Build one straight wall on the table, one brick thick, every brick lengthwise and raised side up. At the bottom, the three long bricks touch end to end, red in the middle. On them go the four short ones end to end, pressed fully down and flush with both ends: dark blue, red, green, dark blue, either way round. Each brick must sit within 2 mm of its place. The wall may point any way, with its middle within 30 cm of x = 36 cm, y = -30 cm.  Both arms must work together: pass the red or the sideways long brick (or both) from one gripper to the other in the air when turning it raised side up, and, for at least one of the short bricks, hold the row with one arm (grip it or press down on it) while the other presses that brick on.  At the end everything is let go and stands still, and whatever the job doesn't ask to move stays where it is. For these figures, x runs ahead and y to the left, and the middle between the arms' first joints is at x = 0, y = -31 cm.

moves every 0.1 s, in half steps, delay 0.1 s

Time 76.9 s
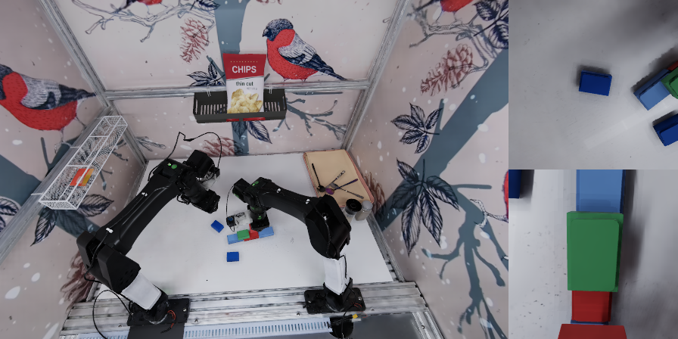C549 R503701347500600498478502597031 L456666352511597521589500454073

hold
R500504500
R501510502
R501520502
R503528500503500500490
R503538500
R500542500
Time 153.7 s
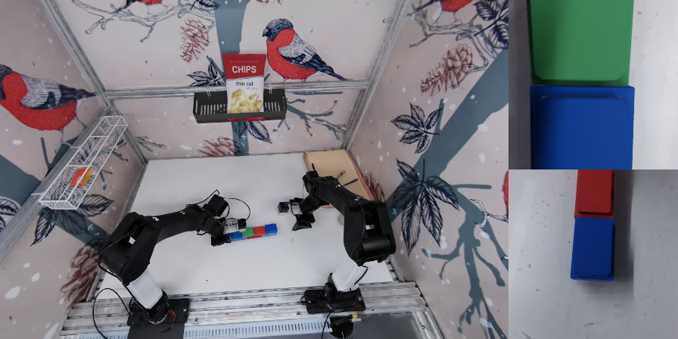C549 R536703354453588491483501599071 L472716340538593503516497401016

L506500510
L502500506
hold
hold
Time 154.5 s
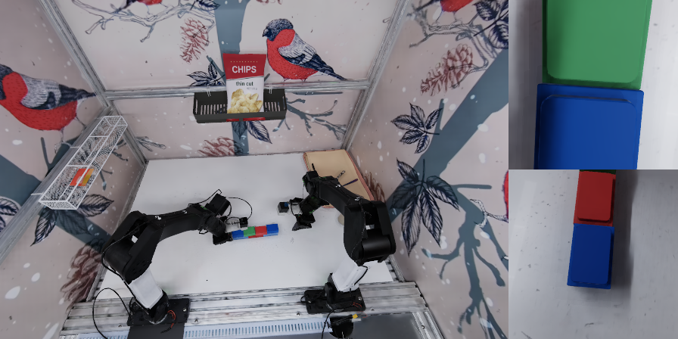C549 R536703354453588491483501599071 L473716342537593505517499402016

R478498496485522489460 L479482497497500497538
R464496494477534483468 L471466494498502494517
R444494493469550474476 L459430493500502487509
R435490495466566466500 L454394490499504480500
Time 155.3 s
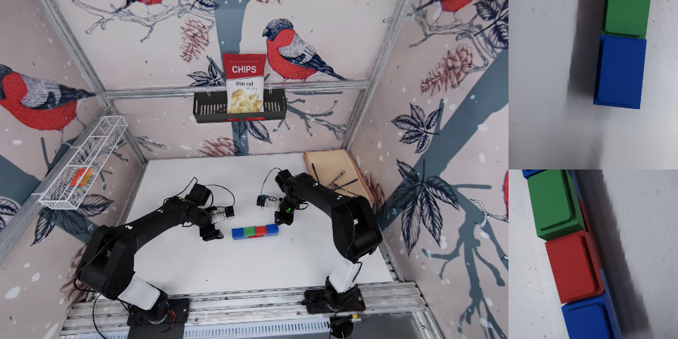C549 R520702350469594486526522594000 L464700345548587510521500402071

R433492492485608455500 L473550463501510465500
R430490492491610455500 L482566470505510466500
R431492493499612459500 L496548483512510471500
R429492495506612461500 L502532493513510475500
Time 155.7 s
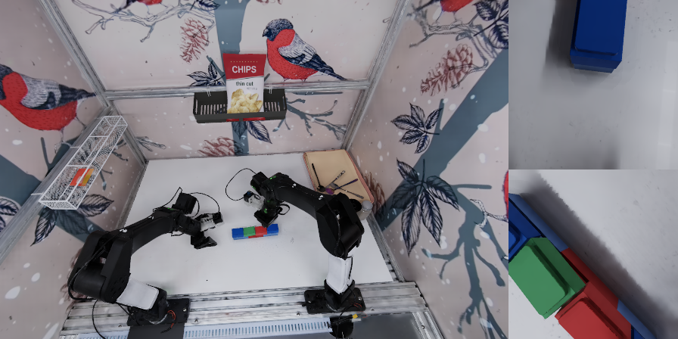C549 R507701347484598488568520570000 L457708339559581508521494402071

R441492496511602467500 L506510500513508481500
R449490499513592473500 L506500500510508487500
R469492503513572481500 L505498493505506490500
R482492507511554485500 L504500489501506492500
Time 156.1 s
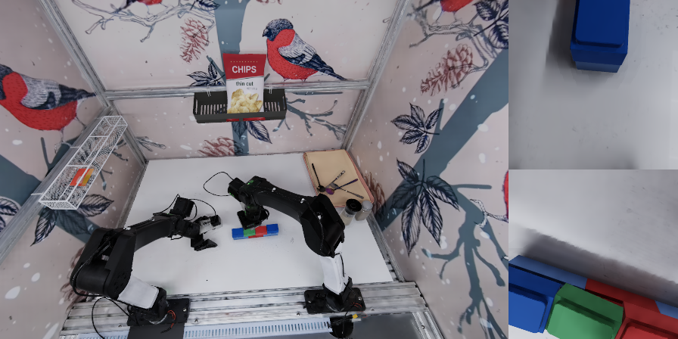C549 R495700344495600495594507535000 L457711341563577511519499402071

R495494510509536489500 L501502486499504493500
R498496510509522492500 L503502485498504491500
R498496507507512496500 L500502484498502494500
R497496508507506496500 L499500490
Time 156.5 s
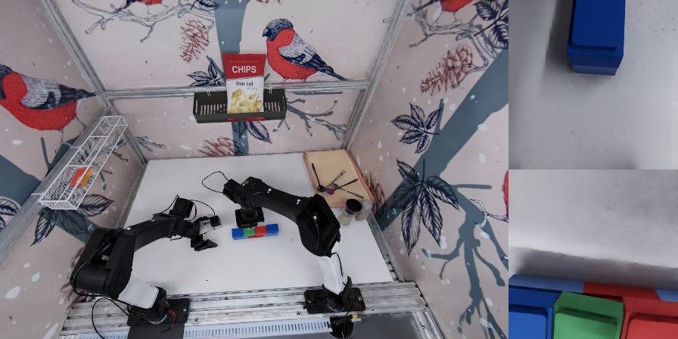C549 R494700344498600497598502517000 L458711340565575511518499402071

R495496507506502498500 L502498496
R495496507506500498500
R497496505
R497498505
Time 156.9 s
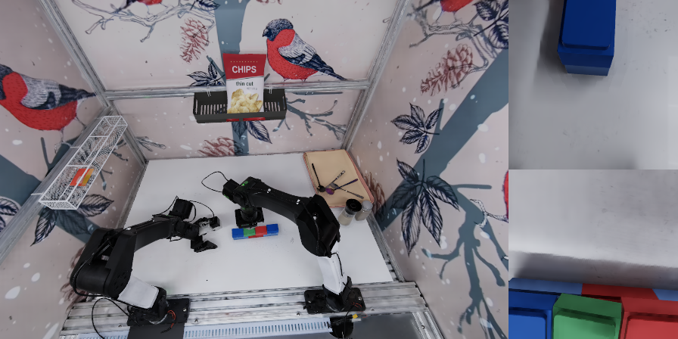C549 R494699344499600499599501516000 L458711339566574510517498402071

hold
hold
hold
hold
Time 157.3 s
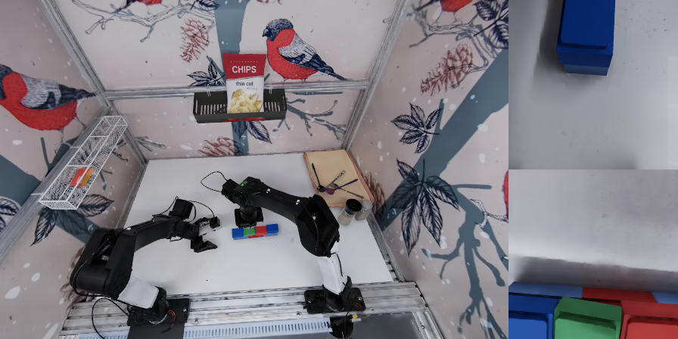C549 R494699345500600500599500516000 L458711339566574510517497402071

hold
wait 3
R507506502500504500500
R514512504500508500500
R517522507500508500500
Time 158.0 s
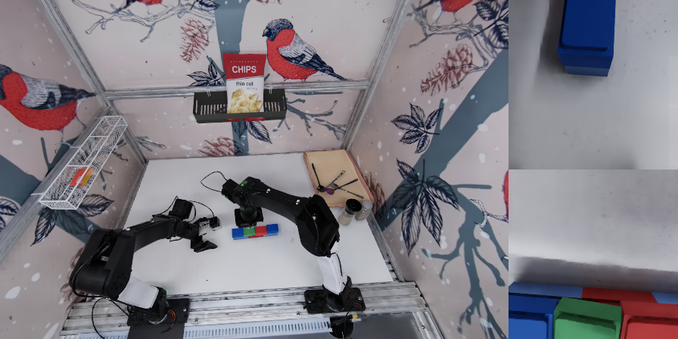C549 R494699345500600500599500516000 L458711339567574510517498401071

R518532506500508500500
R514534507500506500500
R509532508501506502500
R505530506
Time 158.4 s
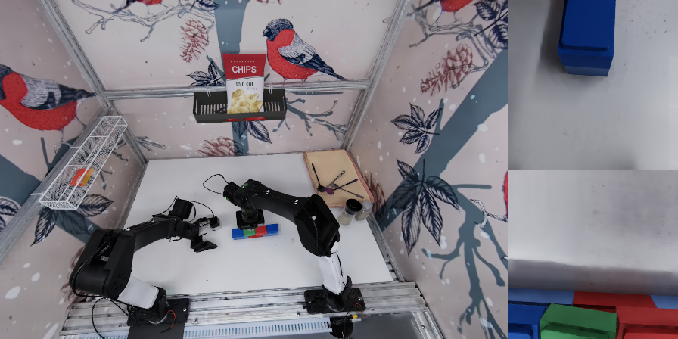C549 R495703345501600499599499514000 L458711339567574510517498401071

R507534505
R507550505
R507566505
R505580506
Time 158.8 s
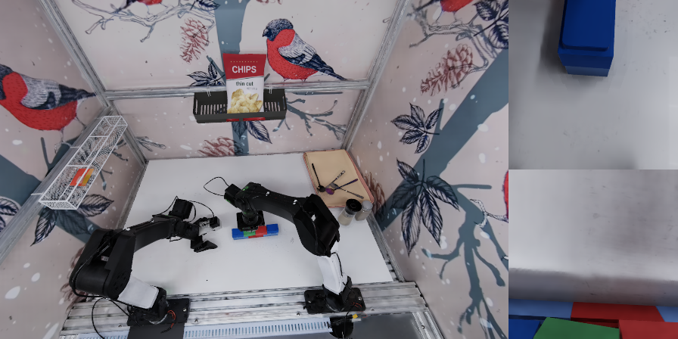C549 R496707345500600500599500514000 L458711339567574510517498402071

R505590506
R507602505
R505620503
R505618503
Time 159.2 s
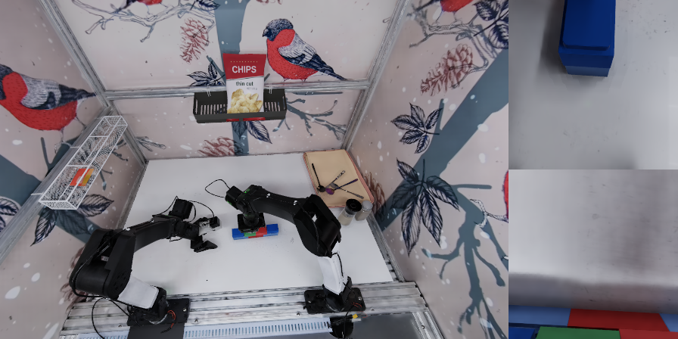C549 R496709345498600501599501514000 L458711339567574510517498402071

R504614505496504495500
R504610507
R504610507
R502610506
R502610506
R502610506
R502610506
R504610507497504497500
R504608507
R502600506
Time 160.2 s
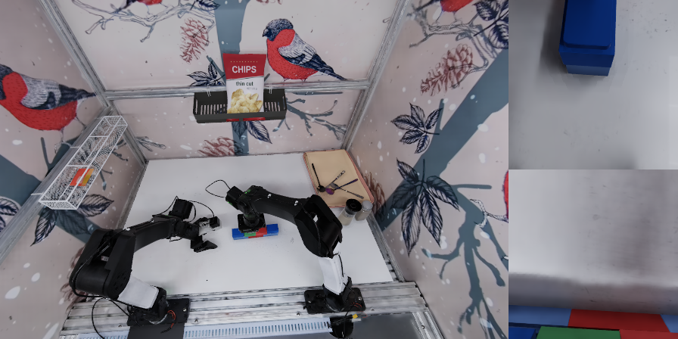C549 R496709345497600502599502514000 L458711339566574510517498402071

R501592507496504495500
R501566507496504495500
R502542506496504495500
R504508505496504495500
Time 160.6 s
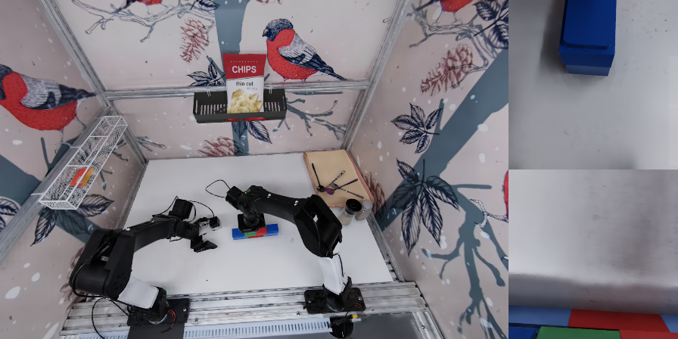C549 R496709345498600502599502514000 L458711339566574510517498402071

R504476505496504495500
R510450505496498498500
R515428505496492501500
R538434501491474505500
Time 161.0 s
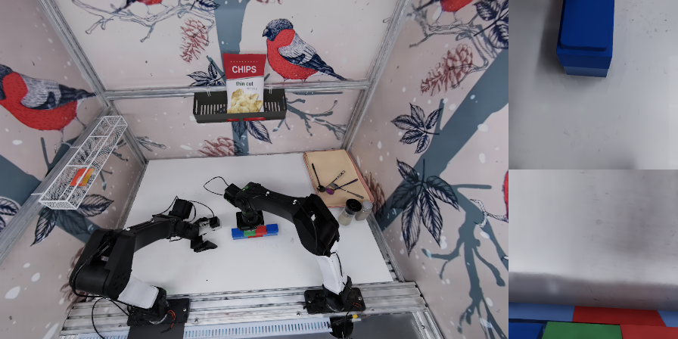C549 R495705346499600501599501514000 L458711339566574510517498402071

R555442500489460509500
R574458500487438519500 L507496502498502504500
R581474499488420526500 L514494504497502505500
R587492494492404533500 L535484512495504515500
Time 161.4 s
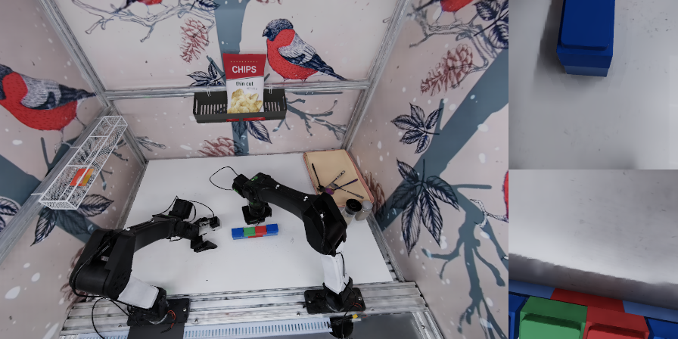C549 R503699349496600496595505530000 L458711339566575510517498402071

R580502495497396539500 L554472522493506522500
R570502498506392547500 L577462531490506535500
R562500505516390552500 L586466529487502543500
R559498507524392556500 L577476518487498546500
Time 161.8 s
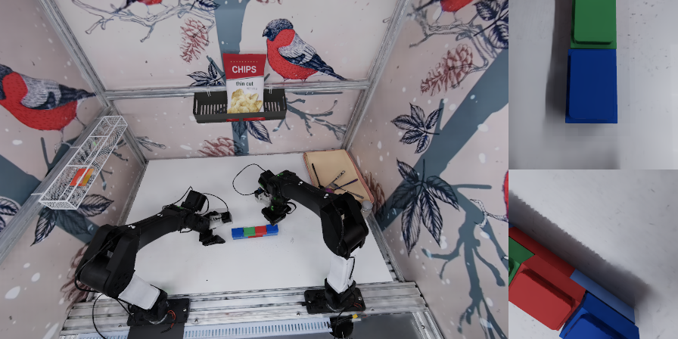C549 R520701349486598487573519565000 L469704343559581507511501401071

R559498507530392556500 L560484509488494545500
R555500505539396554500 L528498502490490538500
R552500505544398554500 L513504500491490532500
R539496503545410549500 L496532498493492522500
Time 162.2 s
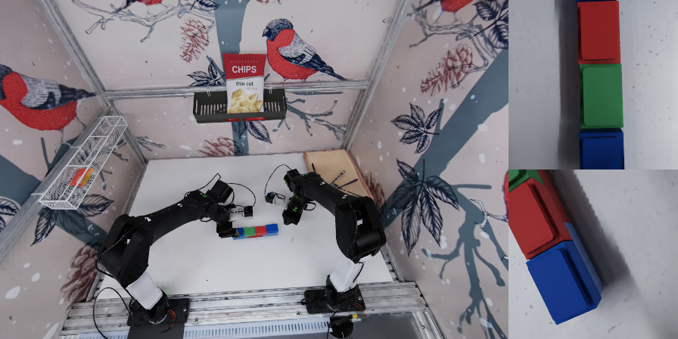C549 R533703351471595487533523592000 L482699346545589505509501400071

R531492505545422543500 L494552500495494515500
R514490501539438535500 L494566500495496510500
R503490497530452529500 L497572500495498507500
R493488495521468521500 L503566503
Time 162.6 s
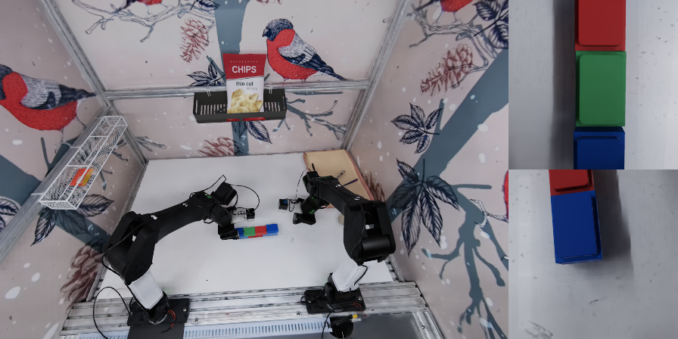C549 R541704353461591491499509600000 L480704345538592504511499401071

R489488494513482518500 L505558506
R489488491507490515500 L505548506
R491490489505494512500 L505544506
R491490489505496512500 L504538505
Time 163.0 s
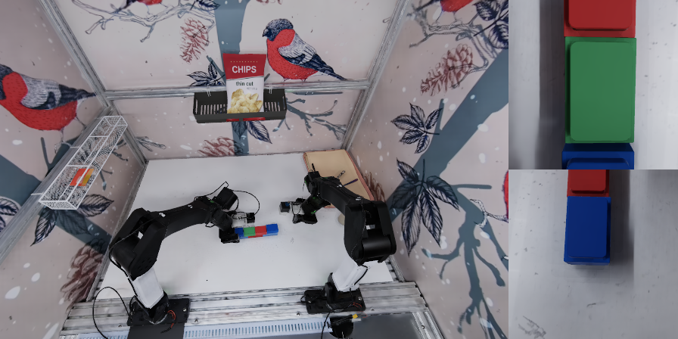C549 R540704354458590492489504599000 L480711345538593503512499401071

R491490489504498510500 L504534505
R493490492502500509500 L503528503
R495492497501500507500 L501522502
R497498497 L500520500
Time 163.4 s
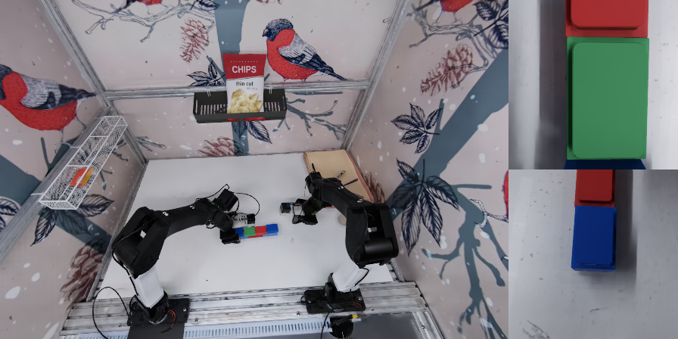C549 R539703353455589493488502599000 L481714345539592504512500401071

L499520498
L497520497
L497520497
L497518497
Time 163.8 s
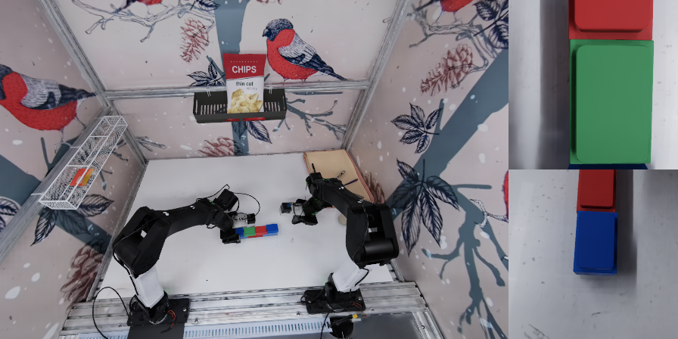C549 R539703353453588493487502599000 L481715346538592504512500401071

L500510497
L502504499
hold
hold
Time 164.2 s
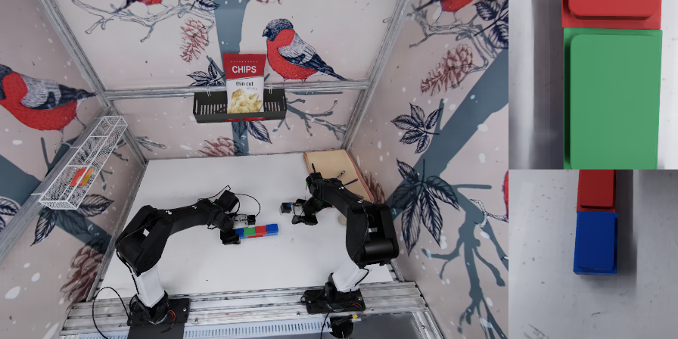C549 R539703353453588493487502599000 L481716345537593503512499401071

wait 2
R501500502500500500540 L500500500500500500460
R501500502502500499540 L500500500500500500460
R501500502502500499540 L500500500500500500475
R501500502502500499533
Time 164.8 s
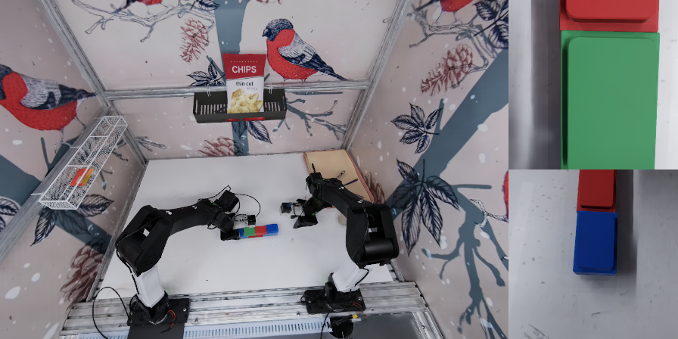C549 R539703353453588493487502599042 L481716345537593503512499401032

R500500500500500500526
R500500500500500500510
hold
hold
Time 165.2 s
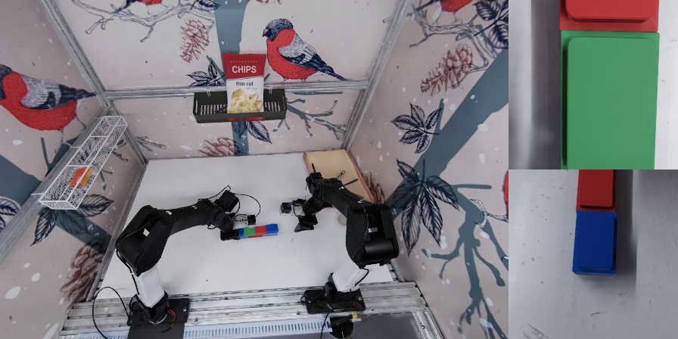C549 R539703353453588493487501599071 L481716345537593503512499401032

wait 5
R494500500500500497500 L500500500500500500540
R486500499 L499500498500500500540
R467498499499500493500 L492500499500500500523
R449498496499500490500 L485500497
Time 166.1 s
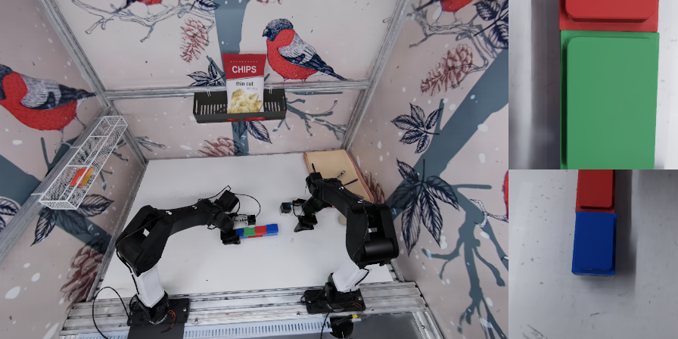C549 R538703353454588493487501599071 L481716345537593503512499401070

R427496495500502487500 L465496496
R415492499501506486500 L448492498
R417488505505510488500 L432488498
R424486513506512489500 L424488494
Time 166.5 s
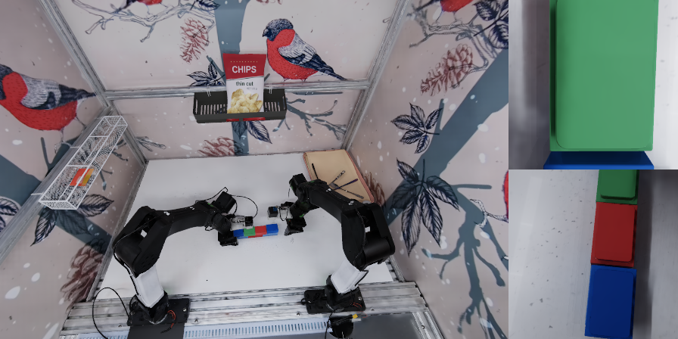C549 R526703349459591489483504598071 L477717345537593504512499401071

R448492516506514492500 L441488490
R462494517505512493500 L458488488500506497500
R480526517503512495500 L477486488500506497500
R489552518502508496500 L487486490500506497500
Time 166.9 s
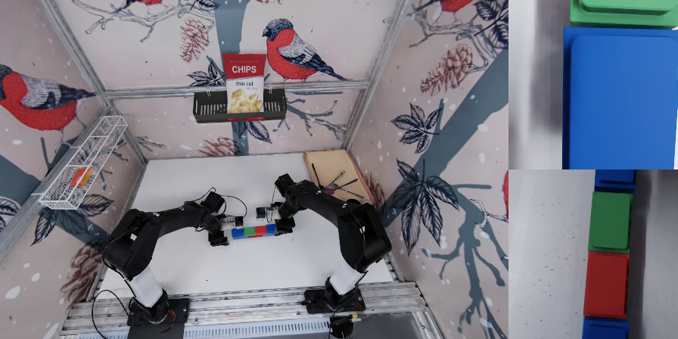C549 R518701348462592493485502599071 L468718345537593505513500401071

R495570515500506497500 L492486491
R497578508 L493486492
R495566510 L493486492
R493554514 L495486494
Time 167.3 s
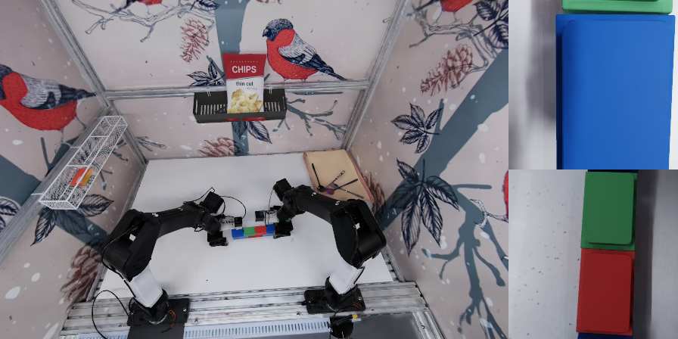C549 R518709348463592492487503599071 L468718344537593505512500401071

R493544514 L496486495
R496538511 L500488500
R497528508 L503492500
R498522507 L503496500
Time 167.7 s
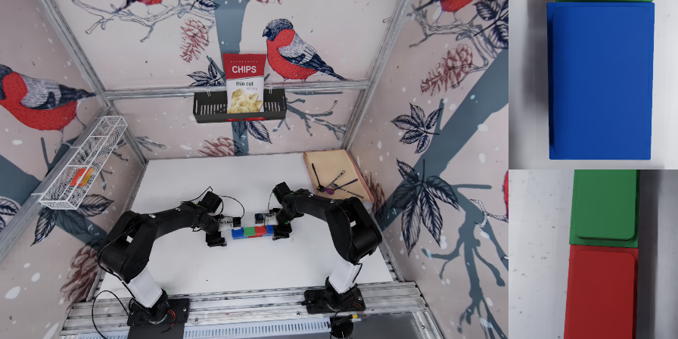C549 R517715349462592494487501599071 L467716343537593504511499401071

R500518506
R500518503
R501518502
R501518502
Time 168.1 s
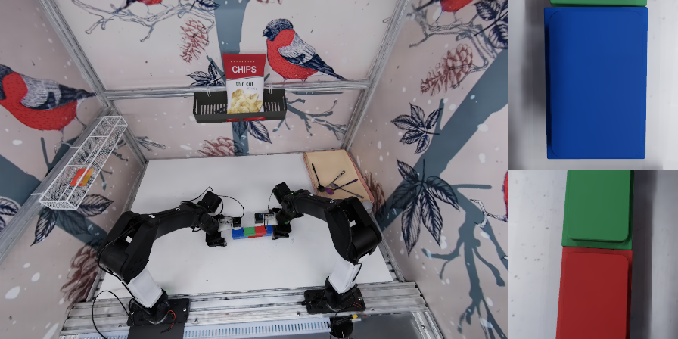C549 R517715350461592495487500599071 L467716343538593503511499401071

R500516500
R500508500
hold
hold
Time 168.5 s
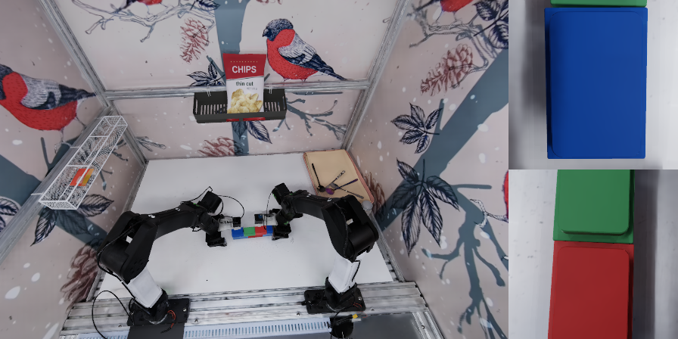C549 R517717350463593494488501599071 L467716343538593503511499401071

hold
hold
R499500498500500500460 L500500503500500500460
R499500498500500500460 L500500503500500500460
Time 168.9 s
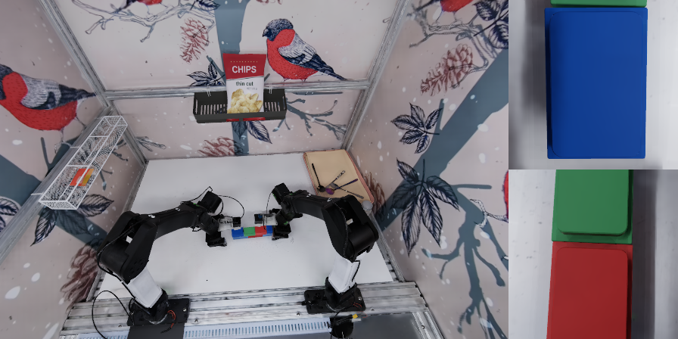C549 R517717350463593494489501599062 L467716343538593503511499401062

R502500499500500500476 L501500502500500500463
L501500502500500500484
L500500503500500500491
hold
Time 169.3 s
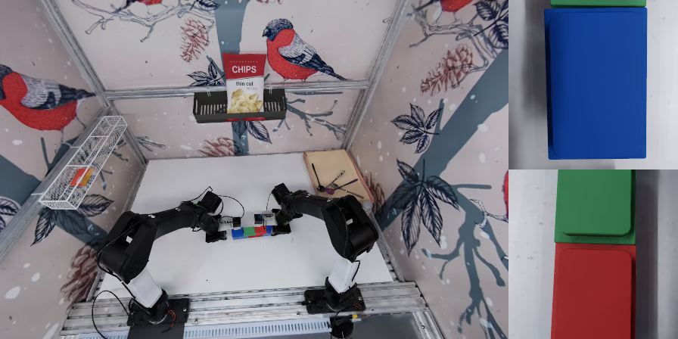C549 R517717350463593494489502599031 L467716343538593503511499401017

hold
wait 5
R500500500500500500540
R500500500500500500540
R500498503501500502523
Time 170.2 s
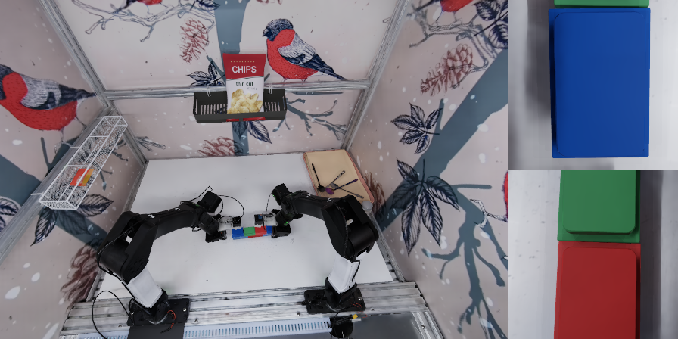C549 R517718350463593494489502599059 L467716343538592504511499401016

R498496504
R498496504
R497496503
R505496503
R514496504
R535496507
R555496508
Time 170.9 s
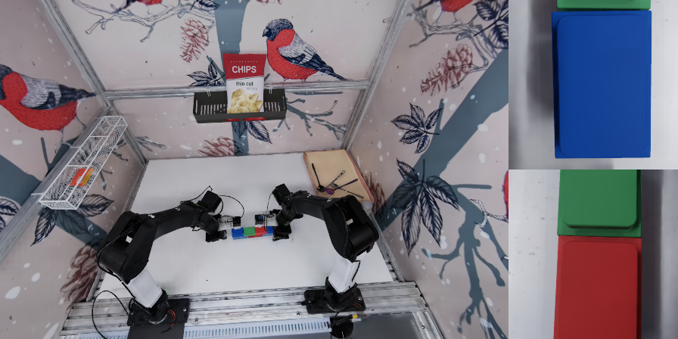C549 R518718350463593494489502599071 L467716344538592504511500401016

R566492506 L504502499
R567492501 L508504501
R549492492500492503500 L518504503
R532492488498492504500 L527504503
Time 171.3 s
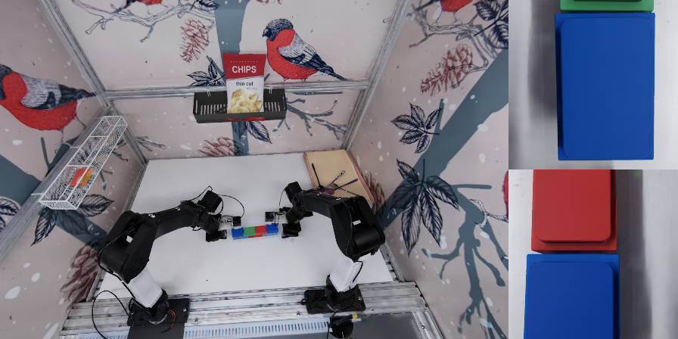C549 R529718353464593497492501600071 L467716344538592504511500401016

R512492487498492504500 L532502504
R502492487498492504500 L535502501
R498494489498494504500 L533502501
R496494490495496504500 L530504501
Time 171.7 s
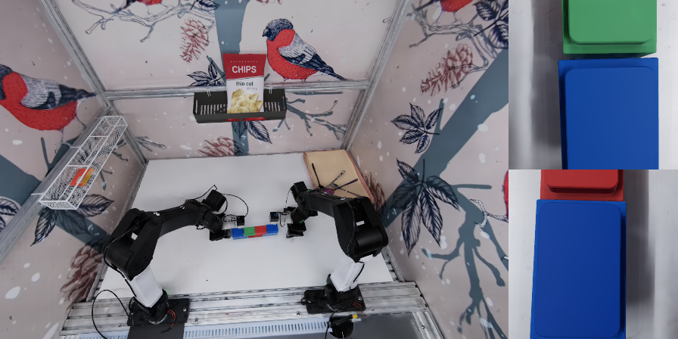C549 R533718353464593496490500600071 L471716345538592503510499400016

R496494490495496504500 L524504500
R496492490 L521504500
R496494493 L515502503
R496494498 L514502504
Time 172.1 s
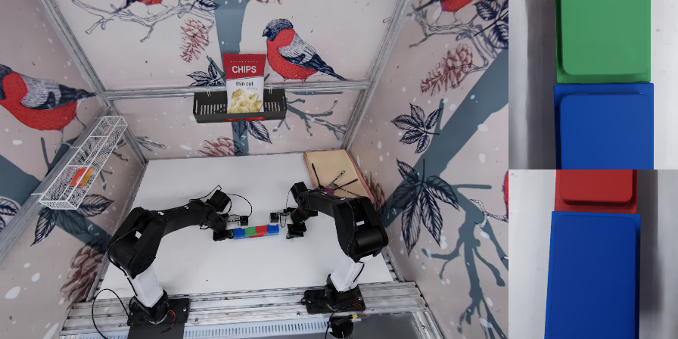C549 R533718352463593495489501599071 L474716344538592502510498400016

R497494500 L508502503
R498496504 L507504502
R498496504 L504504502
R500496506 L504504502
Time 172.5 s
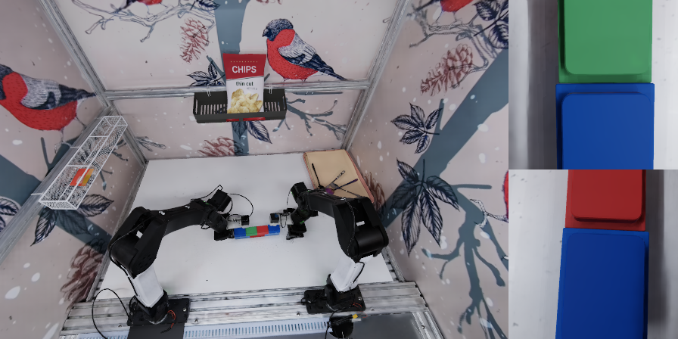C549 R532718351462592493488502599071 L475716345539592502510498401016

R500498506 L504504502
R500498506 L503502503
R498498504 L501500504
R498498504
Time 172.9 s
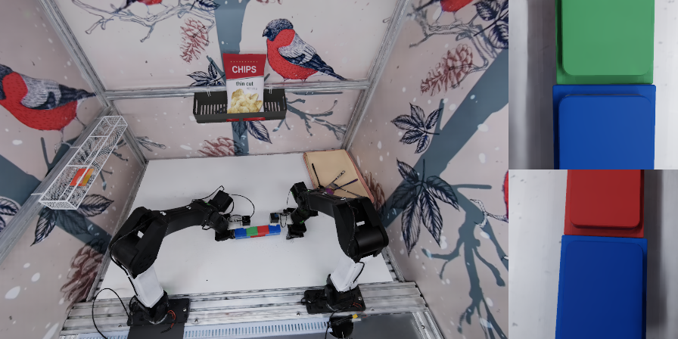C549 R532718351462592493488502599071 L476716345538593503511498401016

hold
hold
hold
hold
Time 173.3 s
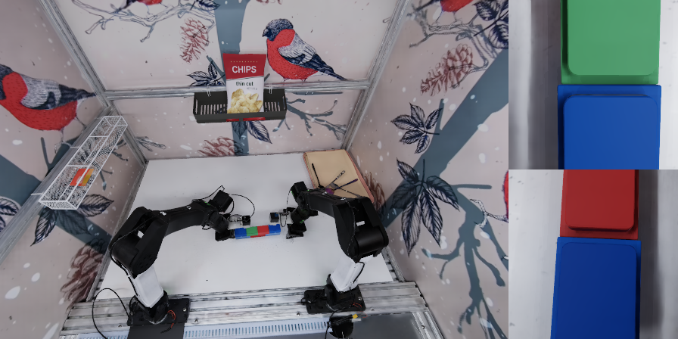C549 R532717352462592494488502599071 L476716345537593503511499401016

hold
R501500502502502499460 L496500498502500499540
R501500502502502499460 L490498498500500500540
R501502502500500500463 L479486497499502498538
R503502500500500500484 L465476496497502497517
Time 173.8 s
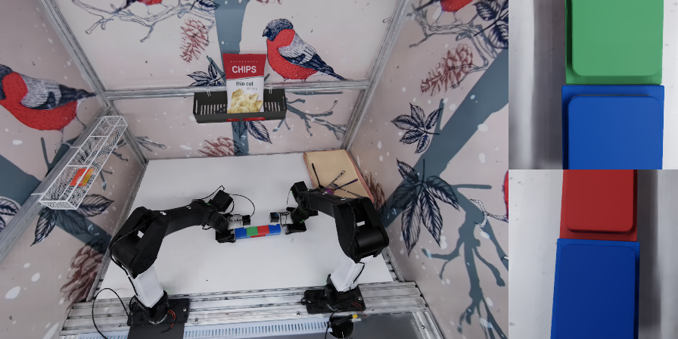C549 R532717352462592494488501599028 L476716345538593504511499401059

R502504499500500500491 L440454491496504493509
L420434490495506485500
L402422479496508474500
R502504499 L392428466493512467500
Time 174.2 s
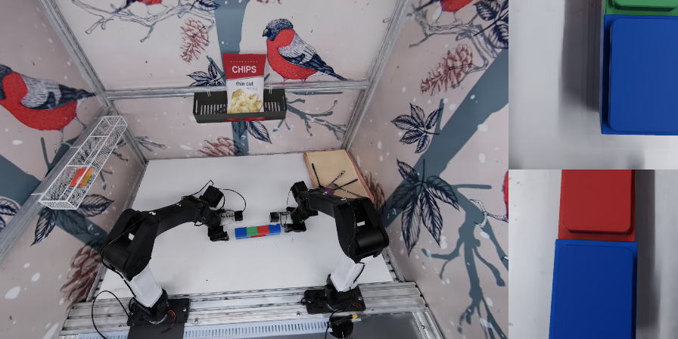C549 R532717352462592495488501599016 L467711348540591505514499401071

R502504496 L394464451494512460500
R502504496 L404494443498514454500
R502504496 L431520438502514456500
R502504496 L455522451510514460500
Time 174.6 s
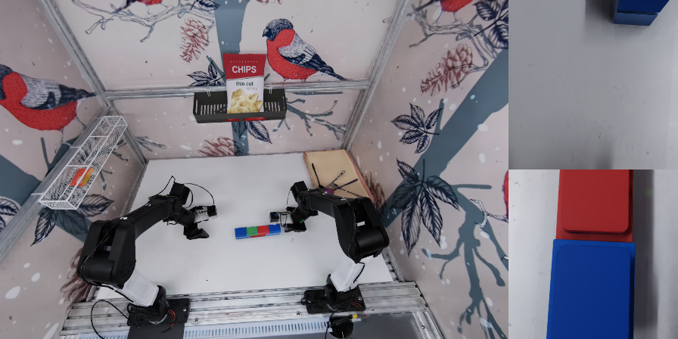C549 R532717352462592495488501599016 L447706347554584506517496402071

R500504494 L484516466514514467500
R500504494 L499514477515512474500
R502502496 L508508485510510481500
L508504485504508486500
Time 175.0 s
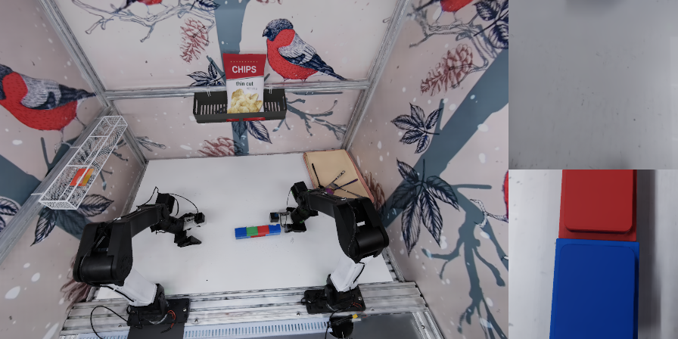C549 R532717352462592494488501599016 L442710343563577508514499401071

L508500485501504489500
L507498483499502490500
L507498483499502490500
L506498482498502491500
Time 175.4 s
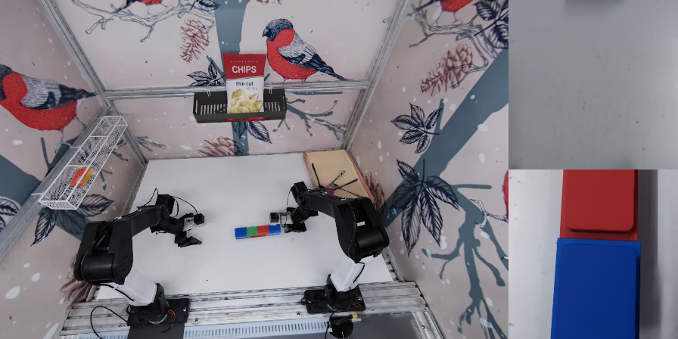C549 R532717352462592494488501599016 L442710343565575508512501401071

L504498483498502491500
L504496489
L503498492
L502498493
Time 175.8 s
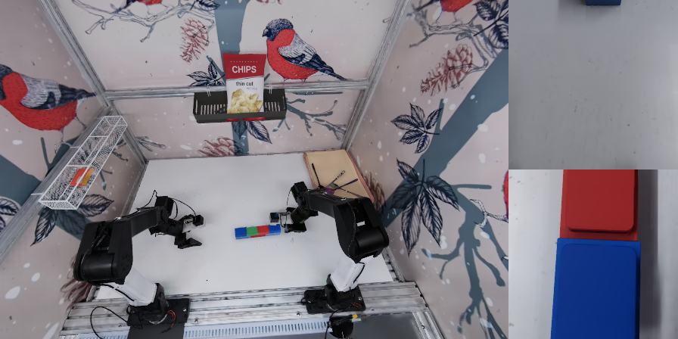C549 R532717352462592494488501599016 L442710342568573508511501401071

L500498494
hold
hold
hold
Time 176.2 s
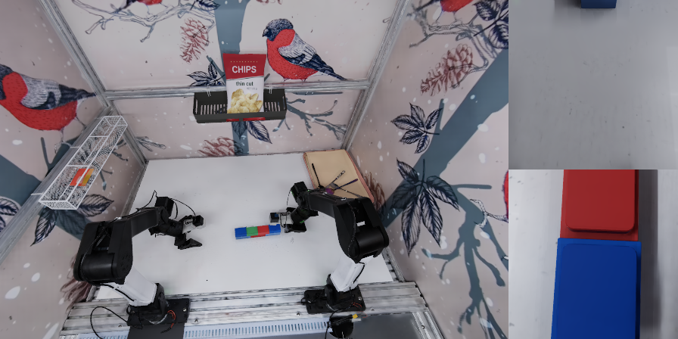C549 R532717352462592494488501599016 L443710341568573507511499401071

hold
hold
hold
R496500501
R493502501
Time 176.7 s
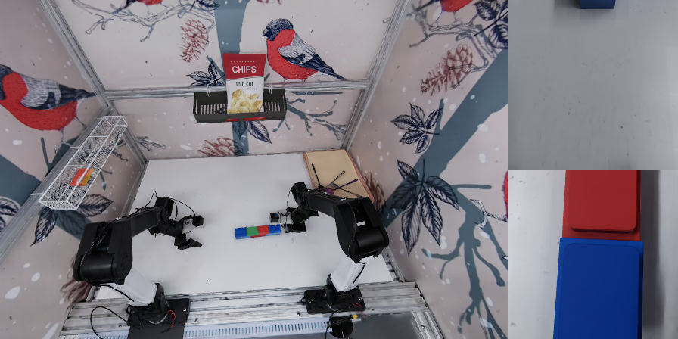C549 R532717351462592494488501599016 L443710341568573507511499401071

R484502500
R481502503
R474502501
R471502504
R474502507
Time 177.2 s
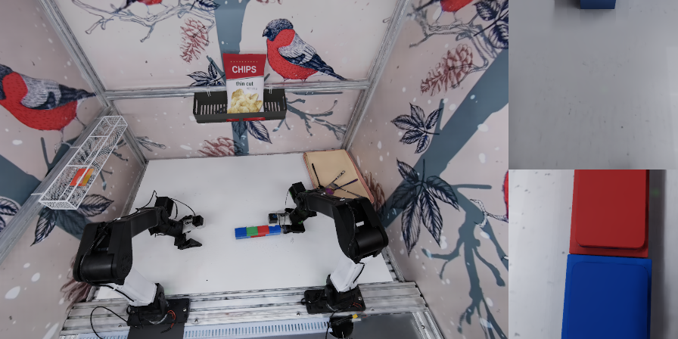C549 R530717350462592493486502599016 L443710341568573507511500401071

R474502509
R478502511
R478502511504504499500
R482500513504504499500
